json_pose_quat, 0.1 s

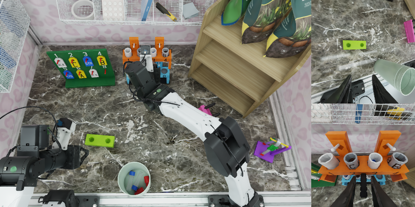R 500 27 192, 91 1 -42, 0 -100 -2, 33. L 163 246 170, 32 -34 -88, -12 -94 32, 42. Camera 21 -1 896, 40 -1 -91, 0 -100 1
{"right": {"position": [0.500, 0.027, 0.192], "rotation": [0.008, -0.844, 0.003, -0.537], "gripper": 0.033}, "left": {"position": [0.163, 0.246, 0.170], "rotation": [0.170, 0.970, -0.033, 0.172], "gripper": 0.042}}

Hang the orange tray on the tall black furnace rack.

{"right": {"position": [0.498, 0.026, 0.184], "rotation": [0.003, -0.848, -0.004, -0.530], "gripper": 0.034}, "left": {"position": [0.163, 0.246, 0.171], "rotation": [0.170, 0.970, -0.034, 0.172]}}
